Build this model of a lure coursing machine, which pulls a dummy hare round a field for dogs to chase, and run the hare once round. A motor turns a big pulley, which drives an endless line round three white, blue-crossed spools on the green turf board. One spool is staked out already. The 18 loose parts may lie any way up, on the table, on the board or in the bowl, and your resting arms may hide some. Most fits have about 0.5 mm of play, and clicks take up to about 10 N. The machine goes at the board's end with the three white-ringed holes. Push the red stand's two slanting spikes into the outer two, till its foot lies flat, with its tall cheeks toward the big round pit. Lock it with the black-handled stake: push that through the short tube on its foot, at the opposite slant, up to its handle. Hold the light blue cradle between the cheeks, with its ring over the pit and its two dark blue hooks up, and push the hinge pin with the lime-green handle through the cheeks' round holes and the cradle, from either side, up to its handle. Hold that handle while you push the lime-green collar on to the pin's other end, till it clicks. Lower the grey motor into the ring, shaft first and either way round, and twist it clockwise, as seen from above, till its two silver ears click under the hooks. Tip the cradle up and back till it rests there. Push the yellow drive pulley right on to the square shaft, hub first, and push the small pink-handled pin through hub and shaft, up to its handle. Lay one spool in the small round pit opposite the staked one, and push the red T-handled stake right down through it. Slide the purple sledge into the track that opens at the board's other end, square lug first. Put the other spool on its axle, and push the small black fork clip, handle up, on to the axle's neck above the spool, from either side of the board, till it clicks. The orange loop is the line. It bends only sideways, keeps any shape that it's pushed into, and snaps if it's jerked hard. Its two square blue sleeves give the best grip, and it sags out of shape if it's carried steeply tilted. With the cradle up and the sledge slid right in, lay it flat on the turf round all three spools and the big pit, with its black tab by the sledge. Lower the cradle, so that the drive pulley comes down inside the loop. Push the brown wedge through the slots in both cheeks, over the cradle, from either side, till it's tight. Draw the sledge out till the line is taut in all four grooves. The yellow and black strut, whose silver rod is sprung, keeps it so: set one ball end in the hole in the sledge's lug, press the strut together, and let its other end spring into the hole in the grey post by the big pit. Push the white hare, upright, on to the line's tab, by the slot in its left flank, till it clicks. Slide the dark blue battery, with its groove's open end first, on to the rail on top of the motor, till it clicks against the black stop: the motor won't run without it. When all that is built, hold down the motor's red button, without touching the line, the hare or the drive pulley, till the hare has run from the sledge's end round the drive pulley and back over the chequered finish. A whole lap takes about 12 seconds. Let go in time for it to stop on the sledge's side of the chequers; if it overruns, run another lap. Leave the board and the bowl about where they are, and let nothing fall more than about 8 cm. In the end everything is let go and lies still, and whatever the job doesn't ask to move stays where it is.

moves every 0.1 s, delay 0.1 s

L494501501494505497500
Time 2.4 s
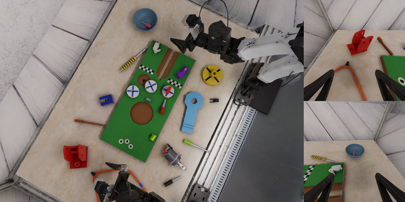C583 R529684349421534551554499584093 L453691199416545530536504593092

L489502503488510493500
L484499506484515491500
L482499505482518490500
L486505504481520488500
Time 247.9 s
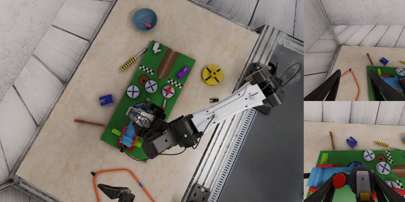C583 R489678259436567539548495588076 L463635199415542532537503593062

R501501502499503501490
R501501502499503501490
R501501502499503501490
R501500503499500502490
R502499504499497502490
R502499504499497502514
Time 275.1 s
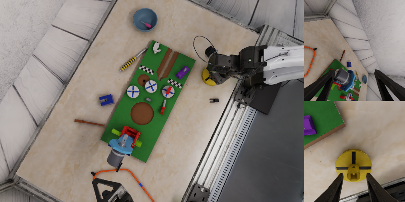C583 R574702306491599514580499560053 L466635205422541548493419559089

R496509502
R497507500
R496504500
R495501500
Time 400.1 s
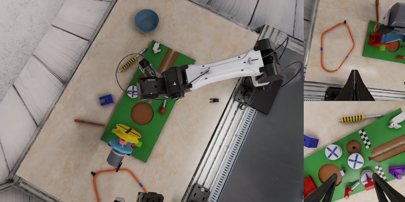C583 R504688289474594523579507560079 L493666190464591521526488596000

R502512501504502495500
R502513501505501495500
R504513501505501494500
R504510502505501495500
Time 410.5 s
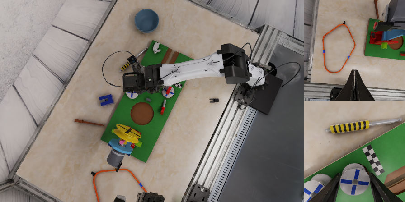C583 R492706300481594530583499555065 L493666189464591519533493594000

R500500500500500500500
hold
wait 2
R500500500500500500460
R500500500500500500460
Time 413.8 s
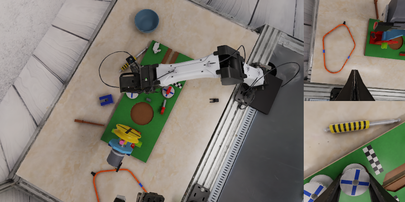C583 R492706300486594530583495555054 L493666189464591519533493594000

R509505500500500497490
R509505500500500497490
R509505500500500497490
R509505500500500497490
R509505501500500497490
R509501500500500496490
R510497500500500495490
R508493499500500496490
R503489499
R494488498
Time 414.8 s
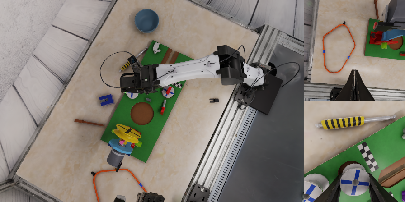C583 R496706300492595531583489554054 L493666189464591519533493594000

R489488498499499505490
R487489498499499507490
R485488498499499508490
R485489498499500508490
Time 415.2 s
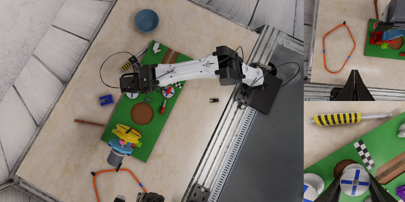C583 R497706300496595531583486554054 L493666189464591519533493594000

R485489498499500508490
R486489498499500508490
R486489498499499508490
R488489498499499507490
R491489499499500505490
R494490499499500504490
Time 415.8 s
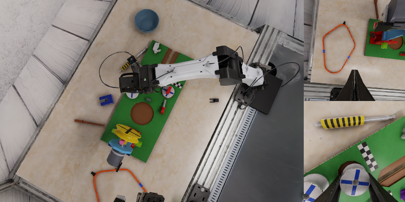C583 R495706300492595531583489555054 L493666189464591519533493594000

R496490500
R499492500
R500493500
R501496500
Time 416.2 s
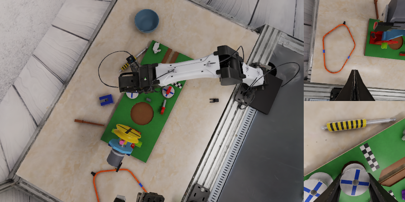C583 R494704300489595530583492555054 L493666189464591519533493594000

hold
R502502501
R502503500
R502503500
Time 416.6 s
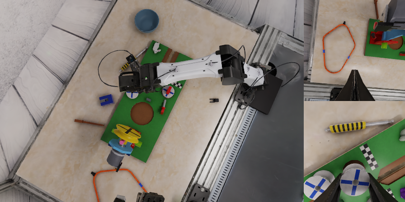C583 R493702300488595530583493555054 L493666189464591519533493594000

R502503500
R502503500
R502503500
R502503500
R502503501
R501502500
R500503500
R499505500
R500507500
R500509500
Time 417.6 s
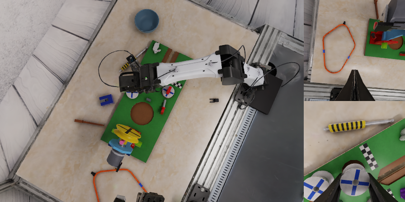C583 R494703300489595530583493555054 L493666189464591519533493594000

R500508500
R499505500
R499504500
R500504500
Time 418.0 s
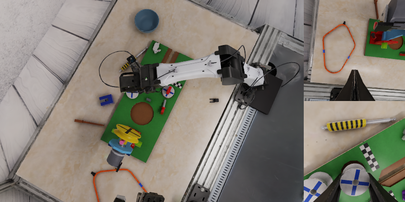C583 R494704300489595530583493555054 L493666189464591519533493594000

R500504500
R500503500
R500502500
R500502500
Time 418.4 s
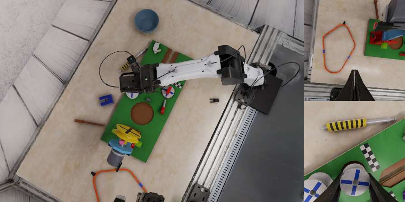C583 R494705300489595530583493555054 L493666189464591519533493594000

R500502501
R500502500
R500502500
R500502500
R500502501
R500502500
R500502500
R500502500
R500502500
R500502500
R500502500
hold
hold
R500502500
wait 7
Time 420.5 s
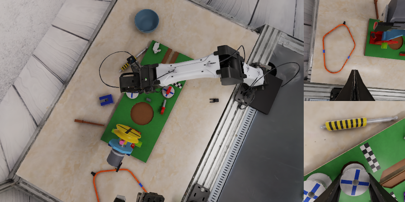C583 R494705300489595530583492555054 L493666189464591519533493594000

R499501500
R498502500
R499504500
R499505500
R499504499
R500504500
R500504500
R500504500
R500504500
R500504500
R500504500
R500504500
R501504500
R500504500
R501504500500500500514
R501504500500500500513
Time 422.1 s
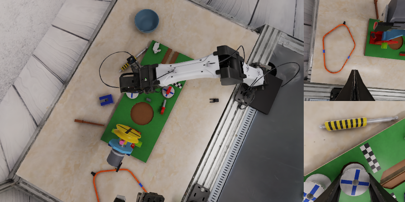C583 R494706300489595530583492555054 L493666189464591519533493594000

R501504499500500500512
R497503496
R497504495
R497504495
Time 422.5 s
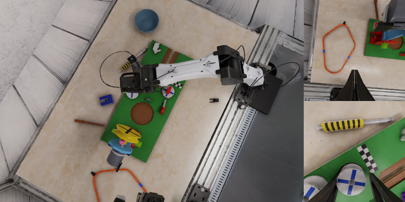C583 R495706301491594532583490554066 L493666189464591519533493594000

R497504495
R497504495
R497504495
R497504495
R497504495
R497503495
R497504495
R497504495
R503491491497496499500 L500500500499503500500
R509477486497493497500 L500500500497505501500
R510476485497493497500 L500500500497506501500
R514464480497489497472 L500499500498504501500
R520451475496484496472 L500499499498503501500
R525446477497483495485
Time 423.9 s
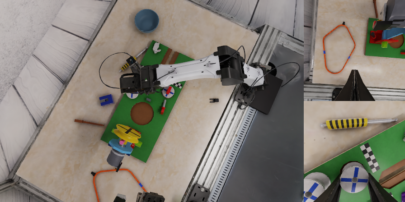C583 R494705299489594531580490559053 L493666189464591519536495593000

R532445478496480493487
R531448483497477495487
R533456487498475494487
R532462488498473493490
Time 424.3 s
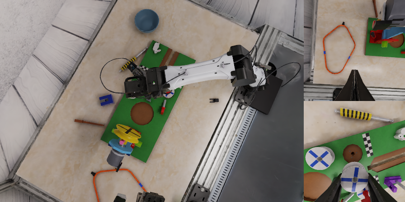C583 R501695293490596526566486574052 L492666189464591519538495593000

R528466488498472494490
R527468487497472495490
R526470487497472495490
R524469487497471496490
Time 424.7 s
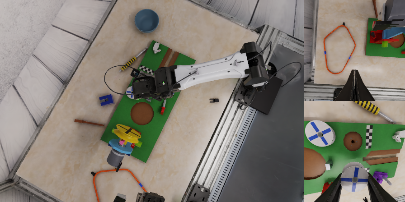C583 R509692290493597522544483588052 L492666189463591519538496592000

R521470486497471497490
R521471487497471497490
R520473487496471497490
R519473487496471497490
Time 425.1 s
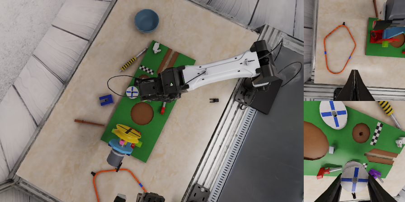C583 R513689287493598518518483597052 L492666189464591519538496592000

R518474487496471497490
R517475486496470497490
R516476485496470497490
R516477485496470497490
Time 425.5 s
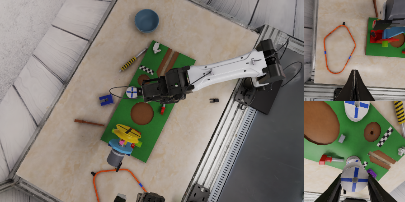C583 R516688284494599514490486599052 L492666189464591519538496592000

R515477486496471498490
R514477486496471498490
R512477486495471499490
R511477485495470499490
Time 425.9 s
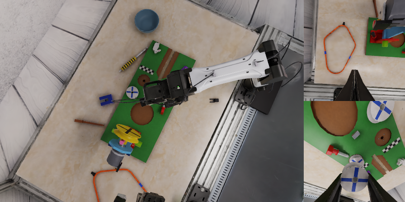C583 R518688280495599510464489592052 L492666189464591519538496592000

R509477484495470499490
R508477483495470499490
R505477482495470500490
R502477481494470500490
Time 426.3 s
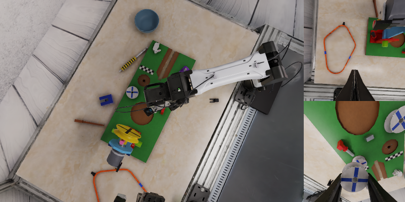C583 R519688277497600506439493579052 L492666189464591519538496592000

R499479480494470500490
R499483480494470500490
R497489479494471499490
R496493478494471499490
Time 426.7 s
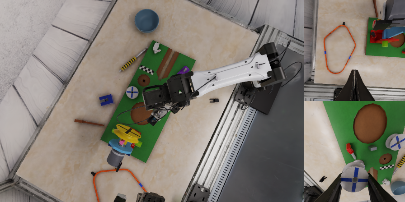C583 R517685273494600502422494562052 L492666189464591519538496592000

R494496478494474499490
R495498480495478500490
R496499482495482500490
R497496485496486501490
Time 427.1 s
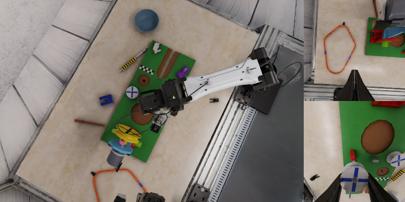C583 R515689268497600498408498540052 L492666189464591519538496592000

R497494487496490501490
R498493488496493501490
R499494489496494501490
R500495490496495501490
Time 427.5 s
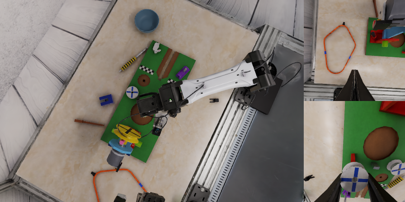C583 R514691266498600497405499531052 L492666189464591519538496592000

R501496490496495500490
R503496491496496499490
R505496492497497499490
R505494493497498499490
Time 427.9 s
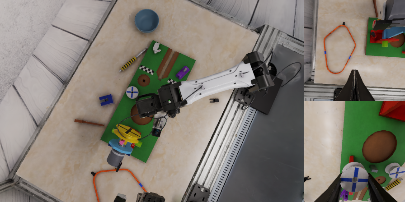C583 R512693265496600496404497528052 L492666189464591519538496592000

R506493493497498499490
R506493494497499498490
R507493494497499498490
R507493495498499498490
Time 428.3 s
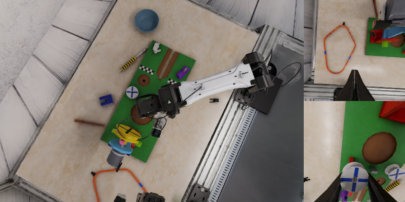C583 R512693265496600495404498527052 L492666189464591519538496592000

R506493497
R503493499
R500493500
R498493500
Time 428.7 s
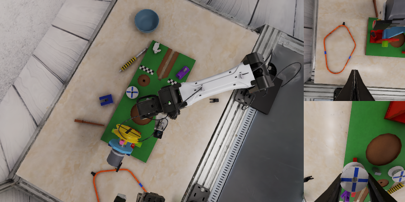C583 R514693263499600494404501526052 L492666189464591519538496592000

R497493500
R497494500
R498496500
R499496501
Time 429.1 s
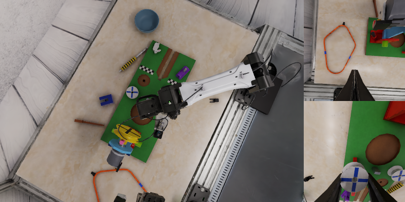C583 R514692263499600494404501526052 L492666189464591519538496592000

R498496500
R499497500
R499497500
R499497501
R499498501
hold
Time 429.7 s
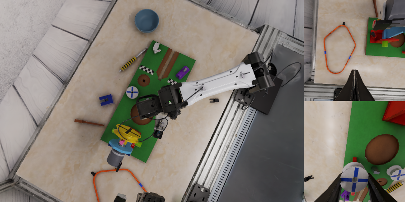C583 R514691263498600494404500526052 L492666189464591519538496592000

hold
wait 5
R498510499500503500490
R497518498499506500490
R497521498499507500490
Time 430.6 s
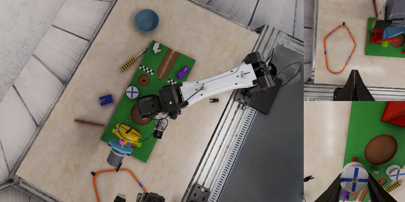C583 R513691263497600493404499527052 L492666189464591519538496592000

R500525499500506498490
R501524499500505498490
R502524500500504497490
R504525500501504496490
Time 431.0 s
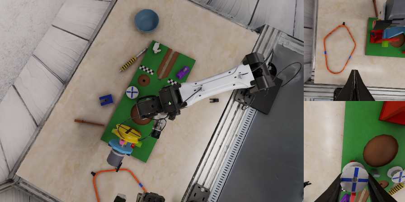C583 R512695263495600493405498531052 L492666189464591519538496592000

R503523500501504496490
R505526501501503495490
R507529501501502495490
R508532502502502494490
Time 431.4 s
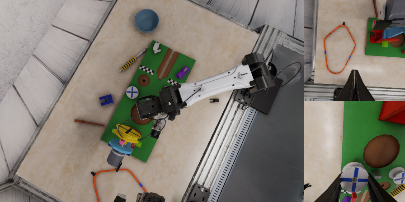C583 R512696262495599491405498532052 L492666189464591519538496592000

R508532504503502494490
R509531507505502493490
R509531507505502493490
R510531507505502492490
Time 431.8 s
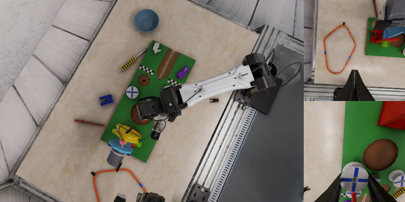C583 R512696260493599489405497532052 L492666189464591519538496592000

R510531507505502492490
R510531507505502492490
R510531507505502492490
R510531508505502493490
R510531508505502493490
R510531508505502492490
R510531507505501492490
R510531507505501492490
R509531507505501492490
R509531507505501492490
R509531507505501492490
R509530507505501492490
R509530507505501493490
R509531507505501492490
R509531507505501492490
R509531507505502492490
R509530507505501492490
R509530507505501492490
R509531507505501492490
R509531507505501492490
R512531507505501491490
R514531508506501490490
R515518509506501490490
R515506511506501490490
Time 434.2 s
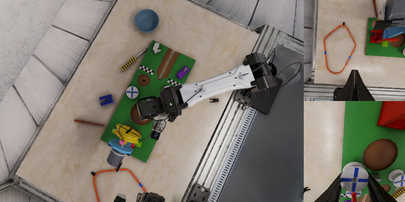C583 R512696261493599489405497532052 L492666189464591519538496592000

R512494510505501491490
R506483508503501494490
R502488505502501496490
R504500506503501495490
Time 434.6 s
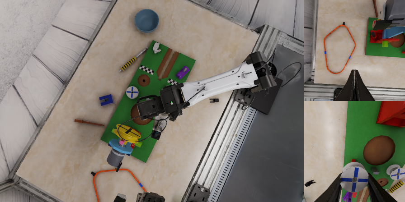C583 R513690262495599491405498533052 L492666189464591519538496592000

R507509506503501494490
R506511505503501495490
R504511504502501496490
R503511504502501496490
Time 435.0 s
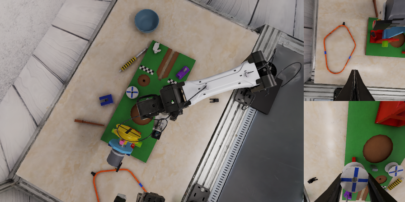C583 R513688262496600492406499533052 L492666189464591519538496592000

R503511504502501496490
R502511503502501496490
R501510502501501497490
R501507501
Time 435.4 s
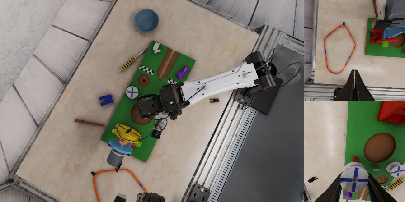C583 R514690263498600493406501533052 L492666189464591519538496592000

hold
hold
hold
R493492509497498501490 L500500500500502500500
R487483518495495502490 L500500500499503500500
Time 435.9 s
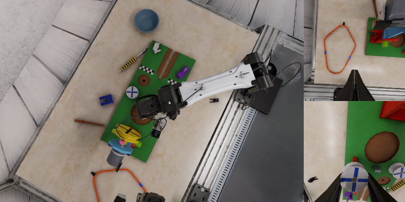C583 R514691264499600494406502533052 L492666189464591519538496592000

R479482528493495504490 L500500500499503501500
R475485531492494506490
R477492530491493505490
R484497516493493503490
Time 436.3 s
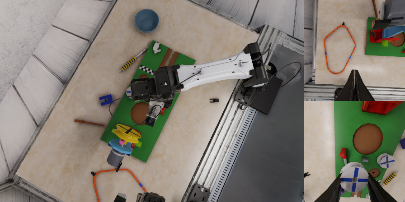C583 R508686273495599490406498534052 L492666189464591519540497592000

R483502515493493504490
R482506518493493505490
R477509523492493507490
R479506519494495507490
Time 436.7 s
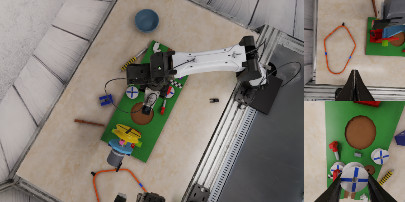C583 R503688283493598484405498531052 L493666189463591519540497591000

R478510519495495508490
R479512516495495508490
R479516515494495508490
R484516511495495506490
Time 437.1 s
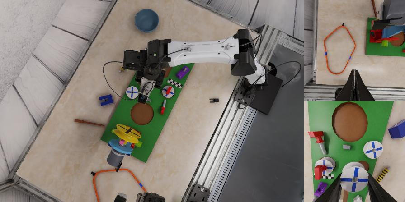C583 R497691292487597481405494531052 L492666189463591519541497591000

R488518510496496505490
R491517506496496504490
R492517504496496503490
R492516502496496503490
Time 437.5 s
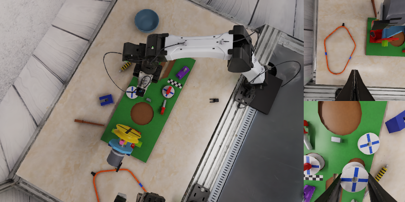C583 R494696297484597480405491530052 L492666189463591519541497591000

R494514501497497502490
R496512500497497502490
R497511499497497501490
R498511499497497501490
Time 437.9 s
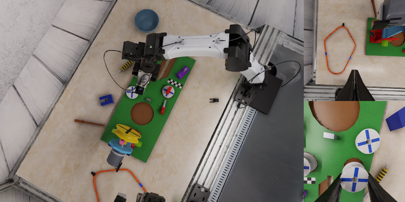C583 R493699299483596479405489530052 L492666189463591519541497591000

R499512500497497501490
R499513500497498501490
R499510498497498501490
R498507496497498501490
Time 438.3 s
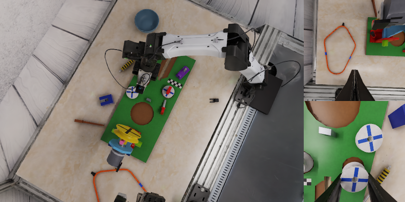C583 R493701301482596479405489530052 L492666189463591519541497591000

R498505495497497501490
R499505495497497500490
R499505495497498500490
R499504495497498500490
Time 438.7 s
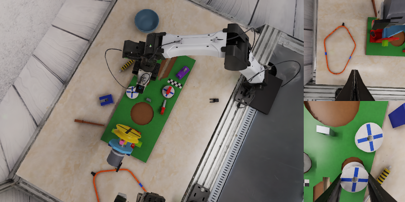C583 R493702301482596478405489529052 L492666189463591519541497591000

R499502496497498501490
R499501497
hold
hold
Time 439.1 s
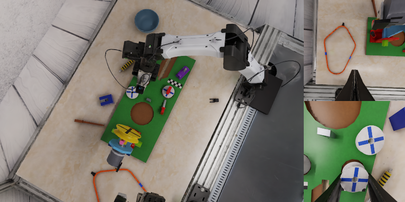C583 R492703300482595475405489528052 L492666189463591519541497591000

hold
hold
hold
hold
